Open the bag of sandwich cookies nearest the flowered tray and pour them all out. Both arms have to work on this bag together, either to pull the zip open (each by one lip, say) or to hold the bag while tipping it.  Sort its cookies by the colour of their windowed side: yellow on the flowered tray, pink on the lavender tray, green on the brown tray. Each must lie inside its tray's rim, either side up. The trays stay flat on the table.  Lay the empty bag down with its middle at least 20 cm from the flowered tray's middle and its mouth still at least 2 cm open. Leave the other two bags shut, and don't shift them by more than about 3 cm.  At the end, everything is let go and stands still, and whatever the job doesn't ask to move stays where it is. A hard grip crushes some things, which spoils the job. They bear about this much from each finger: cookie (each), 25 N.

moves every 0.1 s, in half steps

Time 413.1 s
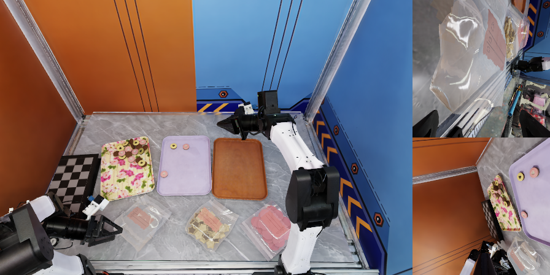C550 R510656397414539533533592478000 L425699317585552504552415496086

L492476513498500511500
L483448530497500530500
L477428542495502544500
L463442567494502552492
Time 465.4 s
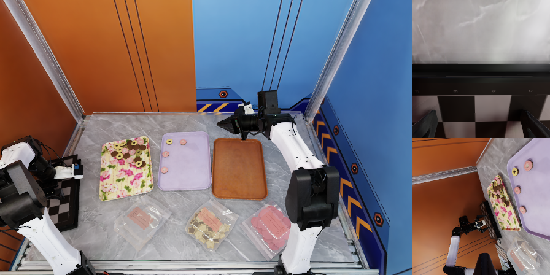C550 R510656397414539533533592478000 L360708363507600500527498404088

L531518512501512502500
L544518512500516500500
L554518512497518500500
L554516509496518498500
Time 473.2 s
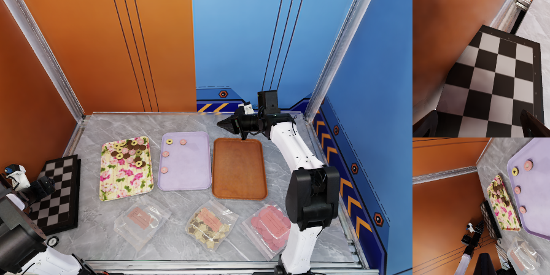C550 R510656397414539533533592478000 L343700360481570569588480544088

L490502513505506506500
L490500510504504505500
L493496508504502505500
L495492506
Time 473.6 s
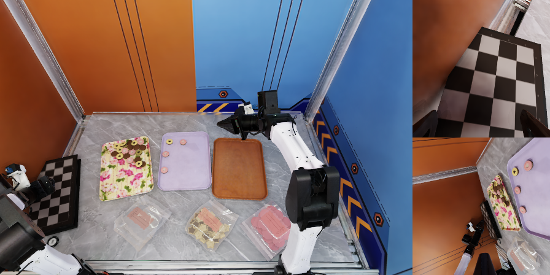C550 R510656397414539533533592478000 L342701361481568571589481542088

L497496502
hold
hold
hold
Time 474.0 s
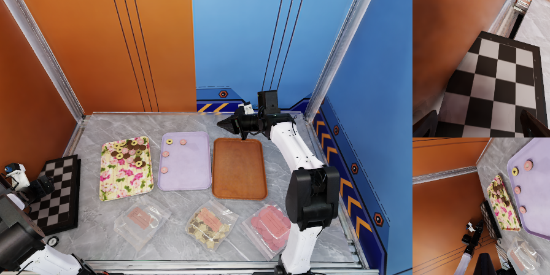C550 R510656397414539533533592478000 L341700361481567571589481541088

hold
L498508491
L497514482
L496522478
L499532476
L508546481
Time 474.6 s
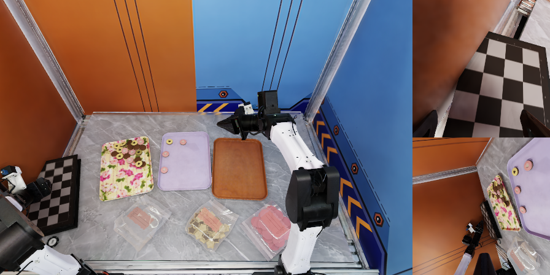C550 R510656397414539533533592478000 L339701359479567572589482543088

L513554488496504495500
L512548493
L511538494
L515524496
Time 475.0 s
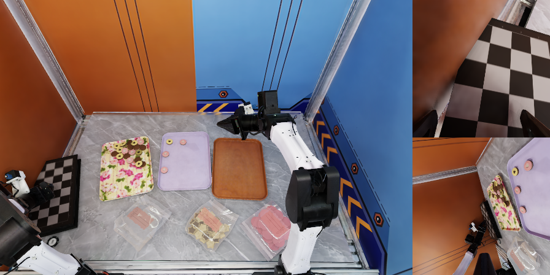C550 R510656397414539533533592478000 L339707358481567571589481542088

L522518499
L531516502499504498500
L538514504
L534512502
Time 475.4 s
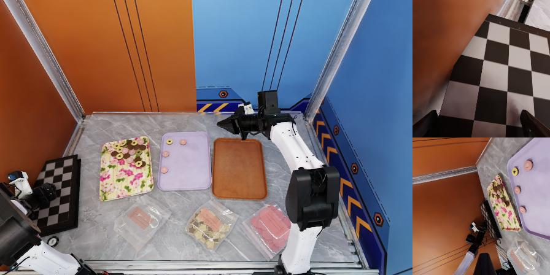C550 R510656397414539533533592478000 L341708359481567572590482541088

L535508504498504497500
L540506503499504496500
L544506505498506494500
L544506505500506493500
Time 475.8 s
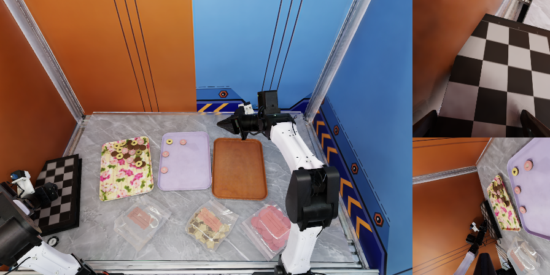C550 R510656397414539533533592478000 L342708359480567572590484540088

L545506504500506493500
L547506503498506491500
L547506503498506491500
L542506503498504491500
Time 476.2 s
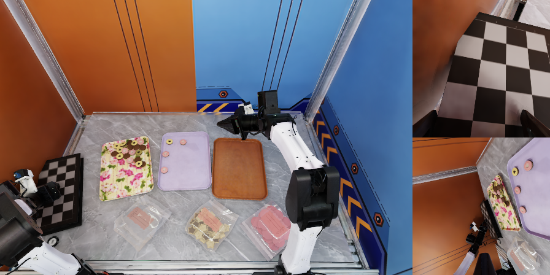C550 R510656397414539533533592478000 L344708360481567572591484539088

L540508500498504491500
L536508498498502491500
L533506498498502491500
L532506496498502491500
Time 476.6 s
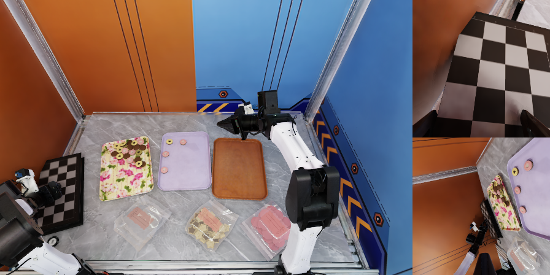C550 R510656397414539533533592478000 L345708361481567572591484538088

L532506496498502491500
L532506496498502491500
L528506497498502494500
L518508497498502494500
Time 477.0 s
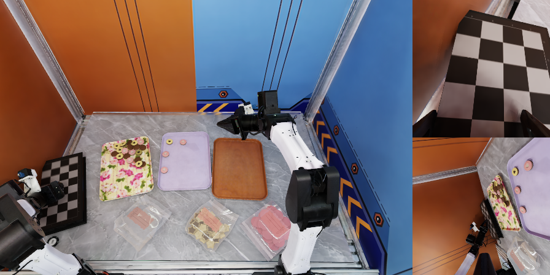C550 R510656397414539533533592478000 L347708361483567572591483538088

L510508497
L508508497
L506508495
L506508495
L506508495
L506508495
L505506496
L505506496
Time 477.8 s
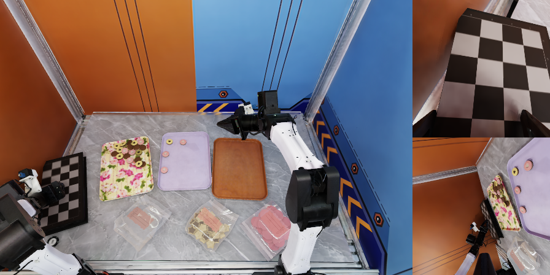C550 R510656397414539533533592478000 L348708361484567572591482538088

L503506498
L502504499
hold
hold
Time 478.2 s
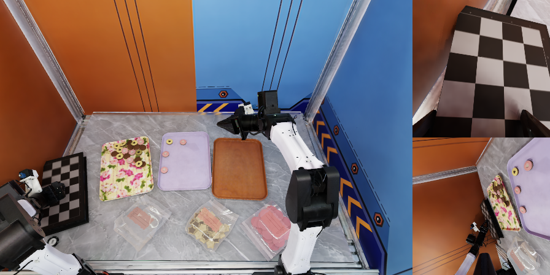C550 R510656397414539533533592478000 L349708360484568572591481538088

hold
L492502503
L483502508
L473500535500494500500
L462500563500488500500
L461494561501488504500
L457492569502486509500
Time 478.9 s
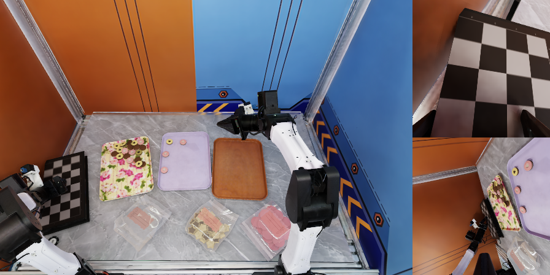C550 R510656397414539533533592478000 L347710367486569571589477539089

L450492574502484509500
L448492571501484512500
L452492563501486512500
L457492552501488512500
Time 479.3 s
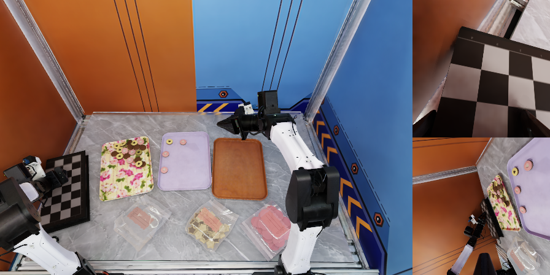C550 R510656397414539533533592478000 L345710376484569571588477542089

L464494542501490512500
L471494531501490512500
L484494522500496510500
L494494522501504512500
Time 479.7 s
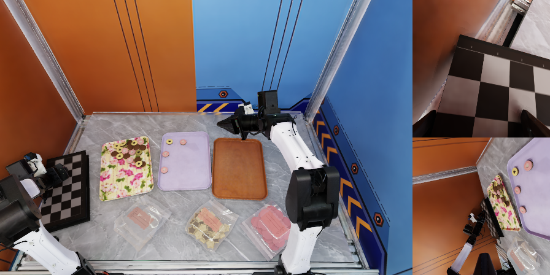C550 R510656397414539533533592478000 L344710379483569570588478543089

L506494525501510512500
L515494524503514510500
L512494523502514509500
L516494521502516509500
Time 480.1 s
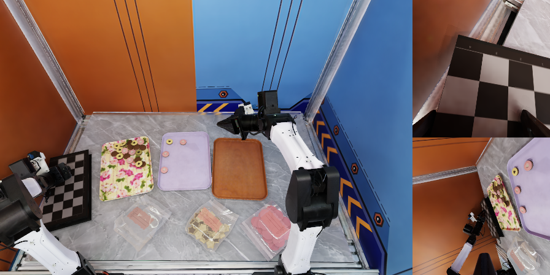C550 R510656397414539533533592478000 L346710381486569571590478539089

L516494518502516509500
L519496518502516509500
L519496518502516506500
L518496517502516506500
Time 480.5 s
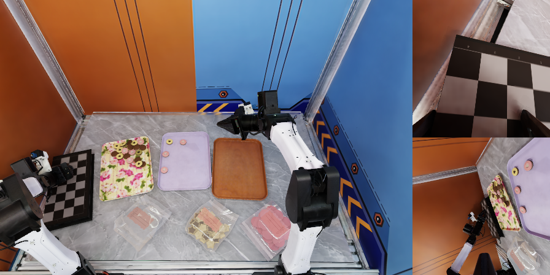C550 R510656397414539533533592478000 L349710382489569572592479534089

L518496517502516506500
L516496515502514506500
L516496515502512506500
L512496513502512506500
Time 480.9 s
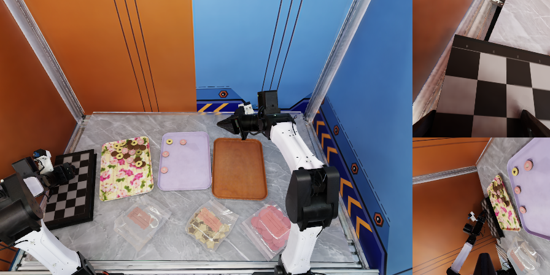C550 R510656397414539533533592478000 L351710382492568572593479530089

L507496512502508506500
L504496512500506507500
L501496512500506507500
L503496510500506507500
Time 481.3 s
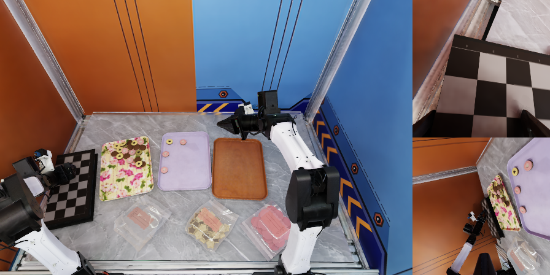C550 R510656397414539533533592478000 L352709383493568573593479529089

L500496510502506506500
L499496508502504506500
L495496506
L492496506
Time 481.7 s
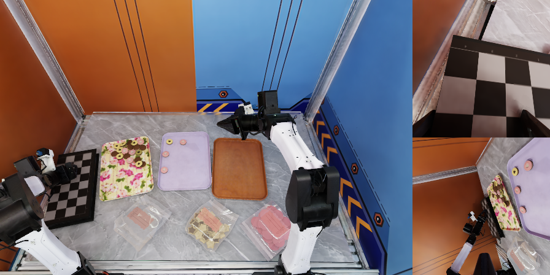C550 R510656397414539533533592478000 L353709383494568573594480526089

L492496506
L491498504
L492498503
L492498503
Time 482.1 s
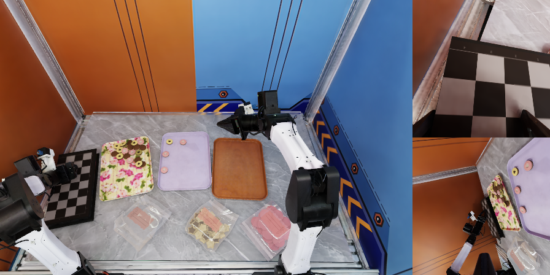C550 R510656397414539533533592478000 L353709384494568573595481525089

L491498502
L491498502
L493498500
L493498500
L494498499
L494498499
L493498498
L493498498
L494498499
L494498499
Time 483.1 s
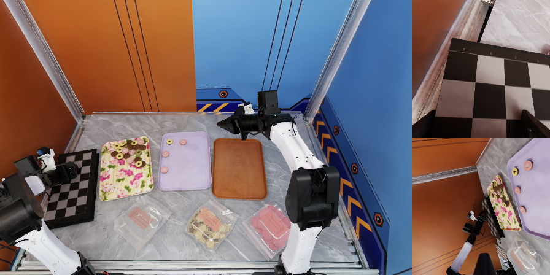C550 R510656397414539533533592478000 L353709384494568573595481525089

L494498499
L496498498
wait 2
L494496499
L489494498
L490476497
L492458499
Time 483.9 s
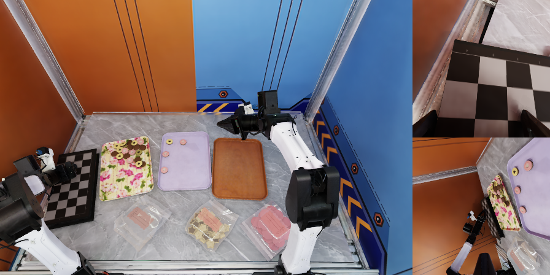C550 R510656397414539533533592478000 L352709384494568573595481526089

L497444500
L502430499
L510440510497502502495
L515454524491504504495
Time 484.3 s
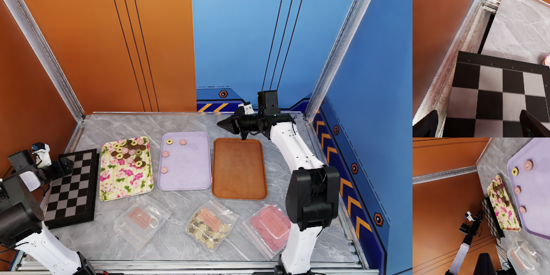C550 R510656397414539533533592478000 L351702385493569572594482527086

L527478553475506503494
L542496576462510503494
L547516587451510504494
L549534573442508503494
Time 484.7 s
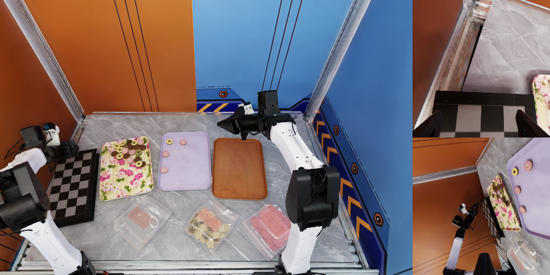C550 R510656397414539533533592478000 L355697403493576564597490523077

L547540560437506502494
L545540554435504503494
L537536530444502502494
L534536502450502500494
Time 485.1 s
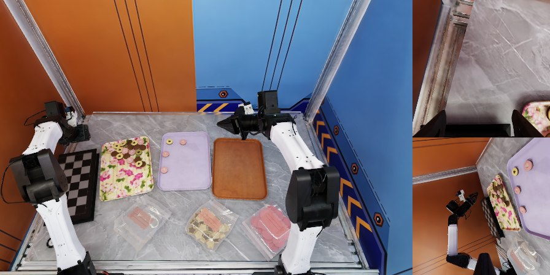C550 R510656397414539533533592478000 L362700420492587548598499519069

L522548469454500495494
L511556462458498494494
L505566456461496491494
L507572460464498492494
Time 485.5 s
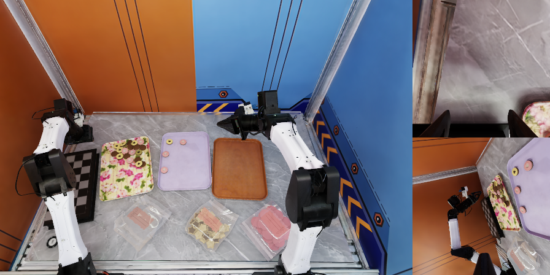C550 R510656397414539533533592478000 L363706420493594534598501519060

L508560464472498493494
L509546466481500494494
L510524463486500495494
L511514462490500497494
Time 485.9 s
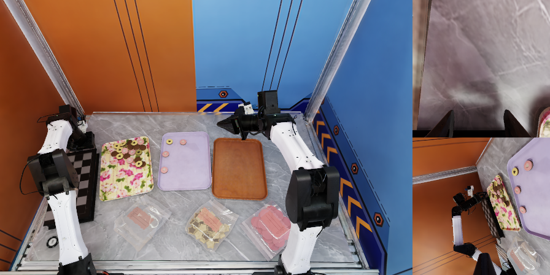C550 R510656397414539533533592478000 L364715417495596526598500519052

L514494462496500498494
L523484453494500499494
L526486448493500498494
L531490447490500497494
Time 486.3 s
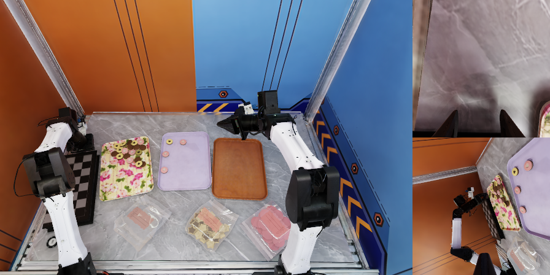C550 R510656397414539533533592478000 L364714414493596529598501520043

L527492450490500497494
L531494452489500496494
L529496456488500494494
L527496460488500494494
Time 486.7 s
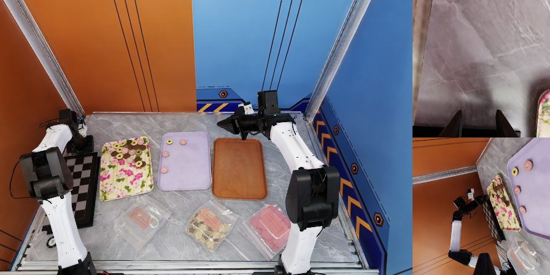C550 R510656397414539533533592478000 L365714412491595529598503520035

L524494472488500494494
L521492482487500492494
L521468482488500491494
L520450483490500493494
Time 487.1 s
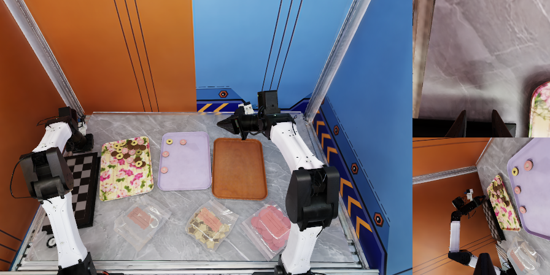C550 R510656397414539533533592478000 L366710412492596528598503520026

L517438482502500496494
L517428480513502498494
L519442478510502497494
L514440492513502498494
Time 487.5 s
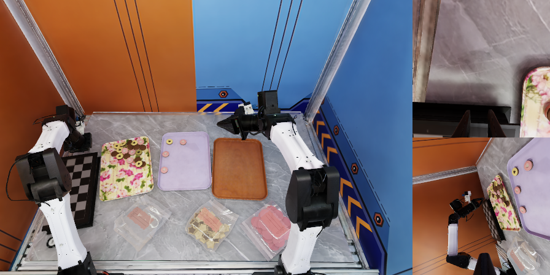C550 R510656397414539533533592478000 L367705409491595529598503521018

L509450506513502498494
L511468502508502497494
L512476496505502496495
L512476493505502496495
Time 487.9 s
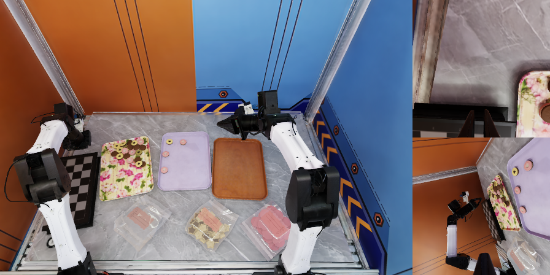C550 R510656397414539533533592478000 L367703410491594532598502520009

L511476494505502496495
L509478498503500498495
L506488501
hold
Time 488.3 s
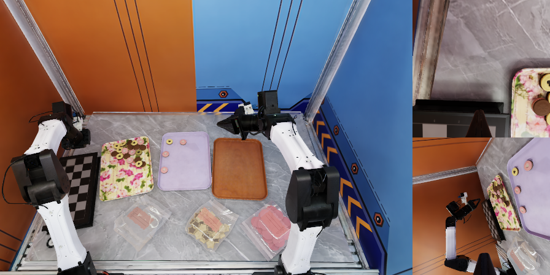C550 R510656397414539533533592478000 L368700409492594534598501520000

hold
hold
hold
hold
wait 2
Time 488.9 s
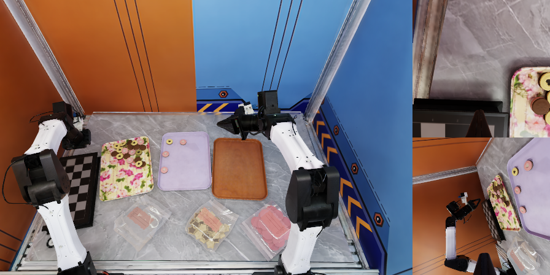C550 R510656397414539533533592478000 L368700409493594533598500520000

hold
hold
hold
hold
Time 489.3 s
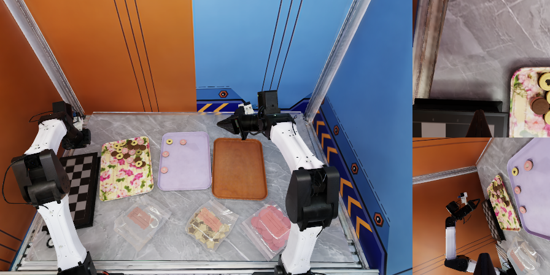C550 R510656397414539533533592478000 L368700409493594533598500520000

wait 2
L519504498500504500538
L541506495498506501538
L589510489497514500523
L628510482497520500500
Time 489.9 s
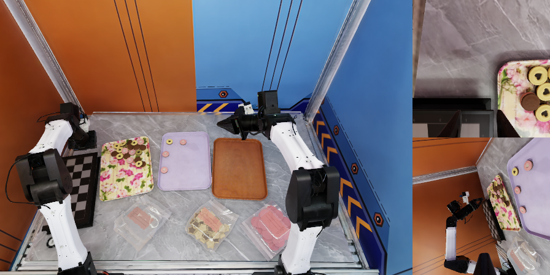C550 R510656397414539533533592478000 L377702408495595531599500515038

L654502480500522500500
L662496484501522502500
L622494489504516502500
L581498492504508502500
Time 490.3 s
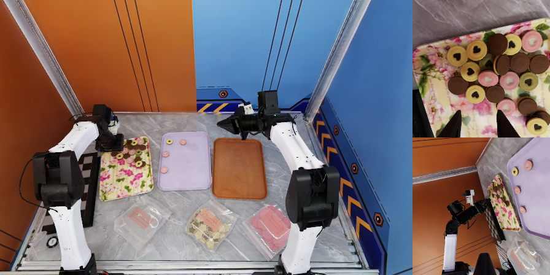C550 R510656397414539533533592478000 L405703406502596530600499499038

L531500492
L494498495502494503500
L485494496504494505500
L486494498504496505500
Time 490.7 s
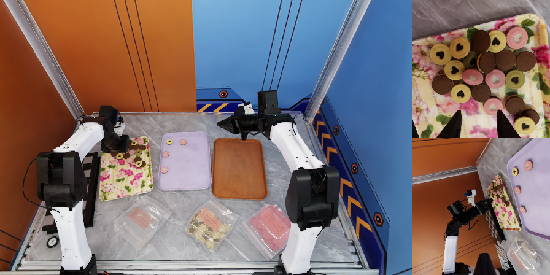C550 R510656397414539533533592478000 L408703405502596529600498499038

L486494498504496505500
L486494498
L488494497
L492496499
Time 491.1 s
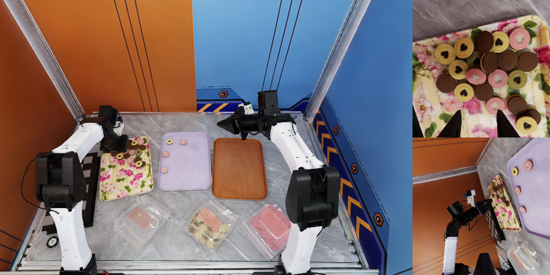C550 R510656397414539533533592478000 L408702405500595531600500500038

L493500500
L496502501
hold
hold
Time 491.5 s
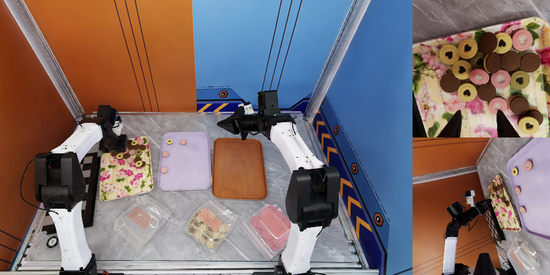C550 R510656397414539533533592478000 L407702405499595531600501501038

L502504499
L502504499
L502504499
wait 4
L505508496499486498500
L510512493496472498500
L519520488492440496500
L525526484489416496500
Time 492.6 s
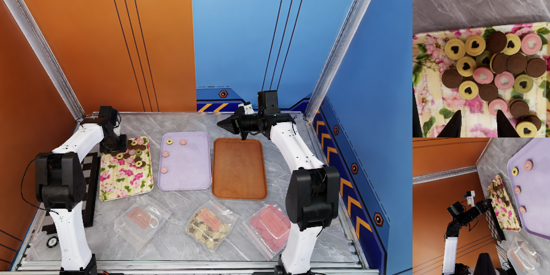C550 R510656397414539533533592478000 L407703404495595530598499518038

L533536478486398495500
L532544476484388495500
L519544476485400496500
L508538474484414499500
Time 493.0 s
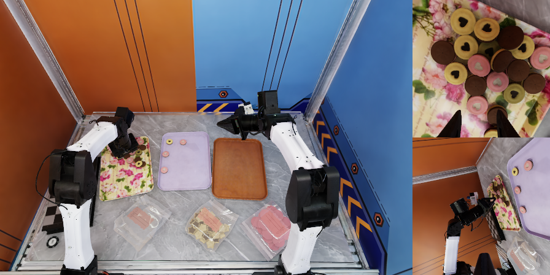C550 R510656397414539533533592478000 L413707402487597522580497560038

L501526477486444501500
L495518484490466503500
L496516485491482504500
L498516487491492504500
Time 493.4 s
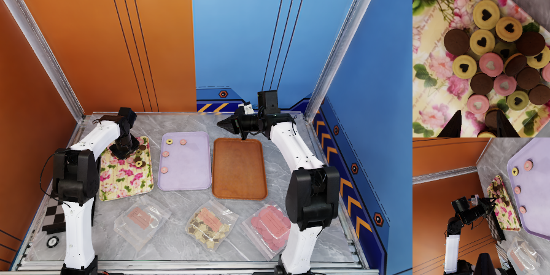C550 R510656397414539533533592478000 L413708401484597518567497574038

L499516488491496504500
L500516490491498504500
L501514492491500504500
L501510494495502504500
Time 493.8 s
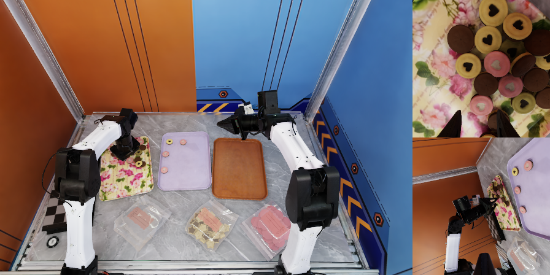C550 R510656397414539533533592478000 L413709400482597514566501575038

L500504497
hold
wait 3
L506512498
L510526497
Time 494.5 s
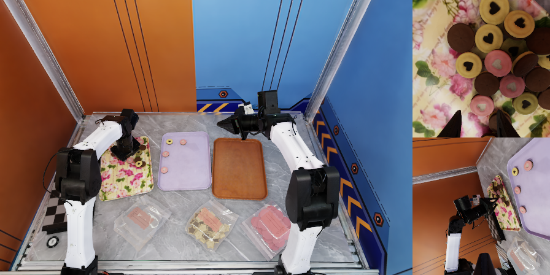C550 R510656397414539533533592478000 L413710400482597514566502575038

L509538498
L508540501
L504534505
L502530506
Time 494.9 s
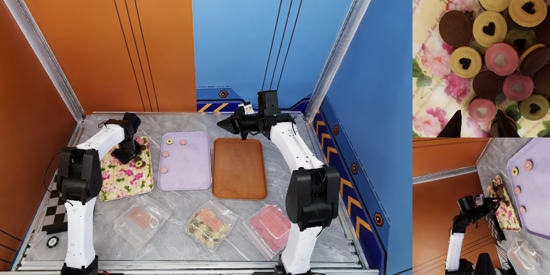C550 R510656397414539533533592478000 L414714399482597514567502574038

L502522506
L501516504
L501514502500498500495
L501514502499498498495
